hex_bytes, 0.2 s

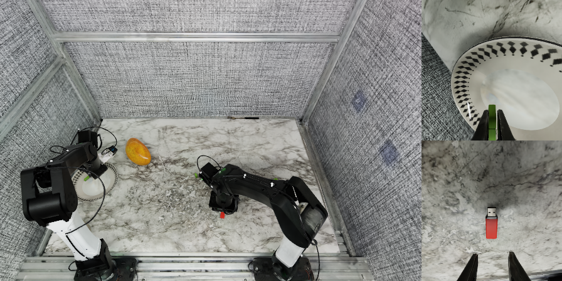R 49 833 336, 1 100 -2, 99 -2 -17, 33. L -506 824 505, -35 91 22, 75 41 -53, 7. Camera 893, 0 77 64, 100 0 0

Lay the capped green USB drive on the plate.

800800800800800800A407F87FF80D7FC7FC807FFF
